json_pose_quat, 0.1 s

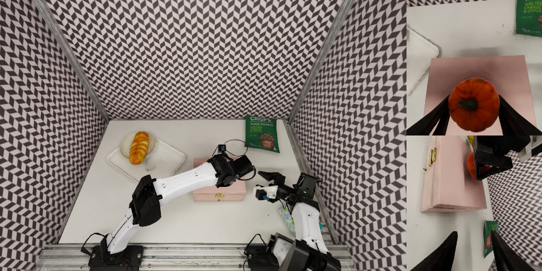R 261 -276 139, 66 61 -43, 60 -9 79, 54. L 302 -103 144, 59 5 -81, 1 -100 -6, 70. Camera -104 -41 894, 63 1 -78, 0 -100 -1
{"right": {"position": [0.261, -0.276, 0.139], "rotation": [0.086, 0.520, 0.668, 0.525], "gripper": 0.054}, "left": {"position": [0.302, -0.103, 0.144], "rotation": [0.029, -0.951, 0.005, -0.309], "gripper": 0.070}}

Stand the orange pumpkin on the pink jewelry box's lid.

{"right": {"position": [0.260, -0.276, 0.139]}, "left": {"position": [0.303, -0.106, 0.144], "rotation": [0.028, -0.945, 0.007, -0.326], "gripper": 0.067}}
